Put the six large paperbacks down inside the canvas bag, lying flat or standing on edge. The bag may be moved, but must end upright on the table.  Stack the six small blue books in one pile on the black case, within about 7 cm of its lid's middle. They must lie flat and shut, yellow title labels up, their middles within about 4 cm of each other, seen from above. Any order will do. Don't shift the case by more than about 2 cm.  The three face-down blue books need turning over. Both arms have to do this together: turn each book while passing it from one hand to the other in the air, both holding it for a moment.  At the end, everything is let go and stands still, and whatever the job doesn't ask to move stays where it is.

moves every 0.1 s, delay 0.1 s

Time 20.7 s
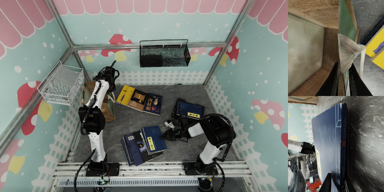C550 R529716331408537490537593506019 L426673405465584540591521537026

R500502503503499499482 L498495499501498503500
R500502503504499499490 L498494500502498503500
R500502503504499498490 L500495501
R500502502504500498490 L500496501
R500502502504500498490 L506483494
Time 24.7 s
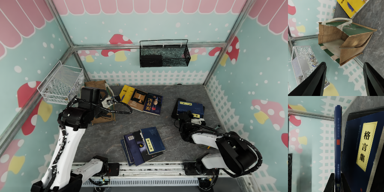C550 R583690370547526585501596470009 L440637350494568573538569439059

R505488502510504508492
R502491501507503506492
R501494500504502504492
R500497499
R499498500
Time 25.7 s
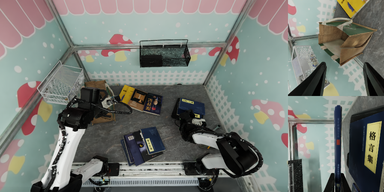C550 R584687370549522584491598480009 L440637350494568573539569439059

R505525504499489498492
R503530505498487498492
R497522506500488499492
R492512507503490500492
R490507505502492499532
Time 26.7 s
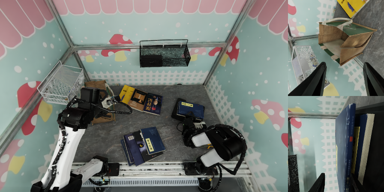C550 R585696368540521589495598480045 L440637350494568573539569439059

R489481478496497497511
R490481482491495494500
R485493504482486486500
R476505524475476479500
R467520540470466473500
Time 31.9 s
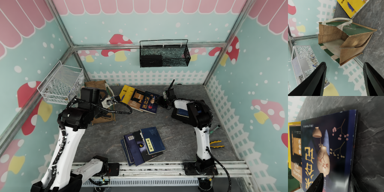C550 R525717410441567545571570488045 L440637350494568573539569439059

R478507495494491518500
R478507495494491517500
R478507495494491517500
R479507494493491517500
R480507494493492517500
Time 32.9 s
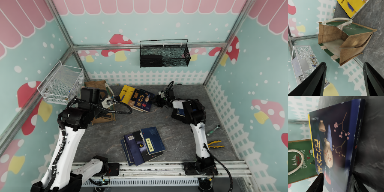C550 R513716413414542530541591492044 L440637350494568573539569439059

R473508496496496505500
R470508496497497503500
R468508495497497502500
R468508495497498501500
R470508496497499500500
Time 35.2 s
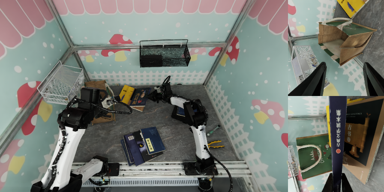C550 R503697409411538524536592486013 L441638350493568573538569439059

R510424455496501513489 L569497480519514504500
R508413455500501515490 L566489482524510502500
R506406455502501517490 L562485488528506500500
R505405455504500518490 L562484492529504499500
R503407453504500519490 L557489502528504498500
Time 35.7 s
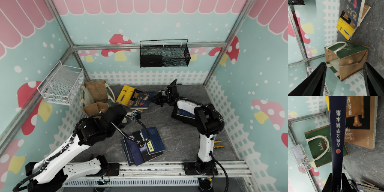C550 R509682391410536524528591468013 L471642339512555583513582444059

R504411452503499518490 L552491510527504496500
R502430466504499515490 L536496524524504496500
R501446481506498512490 L527497532521505495500
R500462492508498509490 L518488525516504494500
R500472495507498506490 L513479515512504493500
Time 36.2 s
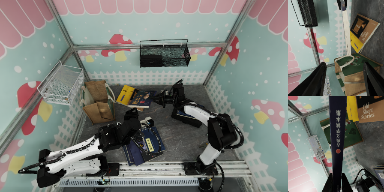C550 R510664379407526525516592464013 L486650344518535592504593463059

R500473495508498506490 L512474505509504492500
R500472495509498505490 L509481502506503494500
R500473496509498505490 L506487500504503496500
R501475496509498504490 L505490499503502497500
R501481498507499503490 L503492499502502497500
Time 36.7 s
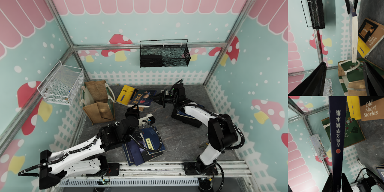C550 R510661378406523524514593465013 L489646346522527594507595470059

R501490500505500502490 L502495499
R500498501 L500497500
R500503502
R500505502
R501504502
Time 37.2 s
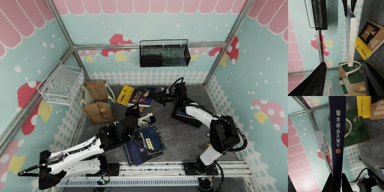C550 R510656377405519524511595471013 L489644346523525594509596472059

R501504502
R501504502
R500503502
R500503502
R500503501
R500503501
R500502501
R500502501
hold
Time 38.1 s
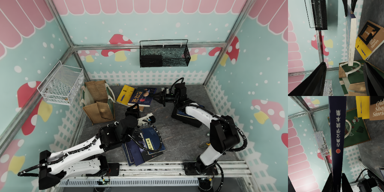C550 R510657378405519525511595471013 L490644346524525594509596472059

L501507508
L503513516500499499500
L506518523
L509518527501500498500
L511514527501501497500
L512509526502501496500
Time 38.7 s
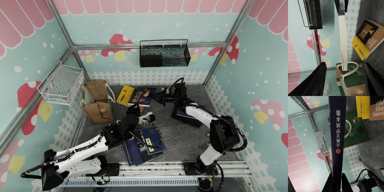C550 R510657378405519525511595471013 L489652353521528594509595470059

L512503524503502496500
L512501524503502496500
L511500523502502497500
L510499523502501498500
L509496517502501498460
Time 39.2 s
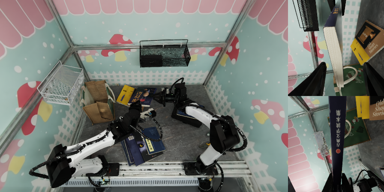C550 R510657378405519525511595471013 L491656361521527594511595470059

L507490511503501498460
L506485506504501497460
R500496500 L506492503502502499480
R500495500 L505494503501502499488
R500495500 L505494503501502500488
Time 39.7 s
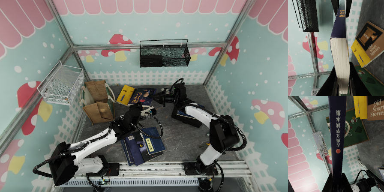C550 R510658378405520525512595470013 L492657364521526594512595471013

R500496500 L505494503501502500488
R500496499 L505494502
R499497499 L504495501
R499498498500499500533 L503496500
R498499498500499500533 L502497500
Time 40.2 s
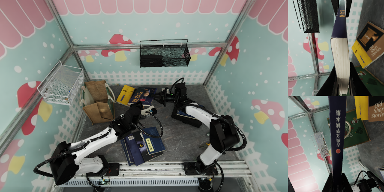C550 R511657378405519526511595471016 L493656365522526594511595471013

R499500498499499500524 L501497500
R500503498 L498490501503498497490
R500503498 L497490501503498497490
R500503498 L497490501503498497490
R516500493 L491491502503498497490
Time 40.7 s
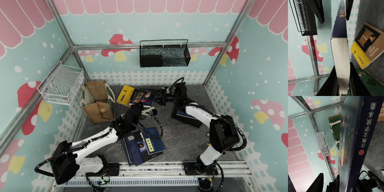C550 R510656378405518525511595472045 L494658365523528593509595469013

R534498490 L484492504502498497490
R540510497500500497510 L477474503500495495490
R540525508502501494510 L468458503497492494490
R518553523502500491506 L467442501495490494490
R501573534501499489500 L467432499494489492490
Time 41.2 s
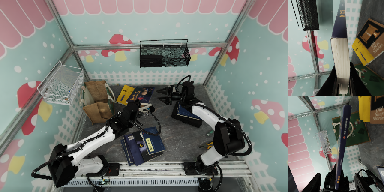C550 R521653379405517527511597477054 L488651367520529594512594468013

R492585545501500487500 L463439497492488492490
R490580549504500487500 L458452495488487494490
R490570549509501488500 L449473493484485496490
R491565550511501488500 L445487492481485497490
R490569549511502488500 L441505490480485497490
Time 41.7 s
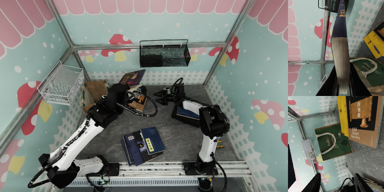C550 R517680395407528525523595478054 L473618367509529595530590470013

R490574548509502488500 L439515487479485497490
R489571536506502489500 L439520485480486496490
R490566526504502491500 L440518483481487494490
R490559516503502494500 L442515483483487493490
R488555512502502496500 L443511483484488492490
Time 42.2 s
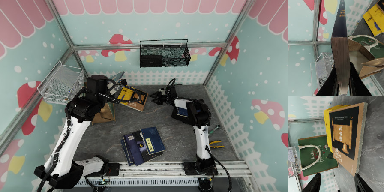C550 R512700409410535528532594486054 L450617364492545589541583462013

R493543509502502497500 L445511484485489491490
R499531506501502497500 L447512485485489491490
R504520504500502497500 L470515489487495493490
R506515505500503497500 L492515494490501495490
R506517504499503497500 L507515497493505497490
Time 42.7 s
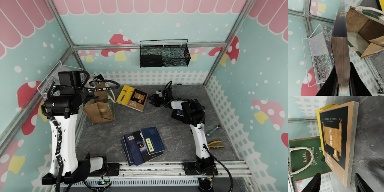C550 R507710411411535528534594489054 L422616358477558578558573464013

R506518503499502497500 L508511499495505497490
R505518502499502498500 L505508500497503499490
R504516500 L503507500497502499490
R502511499 L502506501
R502506499 L500505501
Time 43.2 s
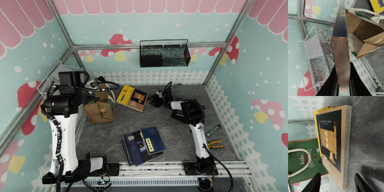C550 R508713412412537530535593489054 L424618358482561577558570459013

R501503498 L500504501
R501503498 L500502501
R501503498
R501503498
R501502498
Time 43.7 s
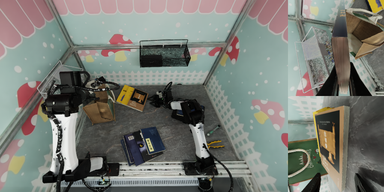C550 R508713412412537530535593489054 L425619358483562576558569457013

R501502499
hold
hold
hold
R497508500 L495512505495500498490
R493516500 L490523510489500496490
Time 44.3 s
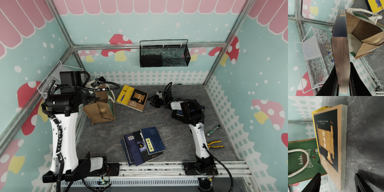C550 R508714411412537530535593488054 L425619358483563576558569457013

R487514501 L487534514483500494490
R482510503 L487538515481501493490
R479509504497500498500 L492538512480505495490
R477508503496500498500 L495536508480508497490
R475508502495501498500 L502534503481516504490
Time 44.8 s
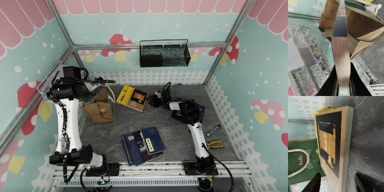C550 R505715413411534530534594493054 L419632364485577562563556446013

R473508503494501498500 L507534500481523509490
R471508505494501498500 L511534497481528514490
R470508505494501498500 L512537496480530516490
R471509504495501498500 L511544498478530515490
R470509501495501498500 L507550499476529514490
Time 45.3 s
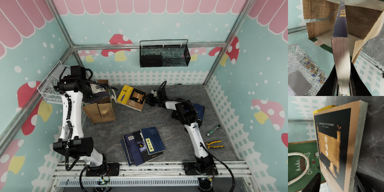C550 R497715416411535530534594493054 L419642368488587549542549423013

R469509499495501498500 L498555501477521506490
R468509497495500498500 L493559503477514500490
R473509494495499499500 L491555504480508495490
R482509493495499499500 L492552505482504492490
R493510493494500498460 L497543502485503493490
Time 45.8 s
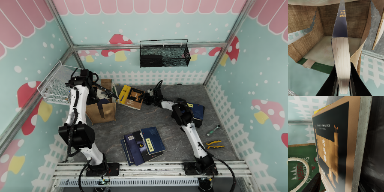C550 R488715419412535531535594493054 L418661372491595529518530406013

R499510495495501498460 L502536499487502494490
R499506495496500499465 L505528494490502495490
R499515493493501496477 L506524490492501495490
R501521491493501494479 L506519487493501496490
R501521491493501494479 L506514486493501496490
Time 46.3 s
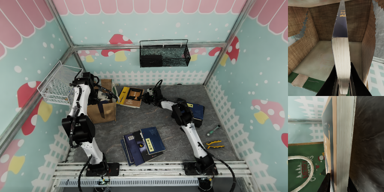C550 R487712419410531530531595494022 L416674377494598520518521404013

R502511491493501494479 L507508486494501496515
R504501490493501494490 L507505485494501496515
R507489489493501494490 L507505485494501496513
R508476489493501494490 L507506481492501496500
R511465489494500495480 L507495480495501497500
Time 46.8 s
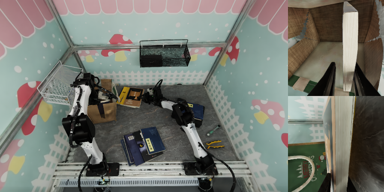C550 R487709419410532531532595493020 L416675378494597522517522404026

R512460488494500495483 L506484479498501497500
R515459482493499497486 L506466475507500500500
R518453478493500500487 L505451472517500502500
R522444468492500504487 L506441469525500504500
R522436461492500508488 L508438471531500504500
